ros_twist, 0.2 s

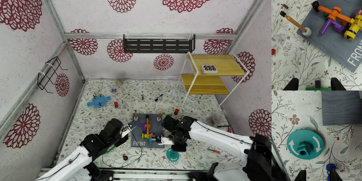R 150 -139 80, -5 -5 -100, 99 -10 -5, 36. L 211 154 144, 58 -34 -74, -77 -53 -36, 44. Camera -74 76 833, 65 2 -76, 2 -100 -1

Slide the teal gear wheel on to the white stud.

right_twist: {linear: {x: -0.044, y: 0.036, z: 0.005}, angular: {x: -0.19, y: -0.05, z: 0.04}}
right_gripper: {position: 0.036}
left_twist: {linear: {x: 0.000, y: 0.001, z: 0.002}, angular: {x: 0.00, y: 0.00, z: 0.00}}
left_gripper: {position: 0.043}
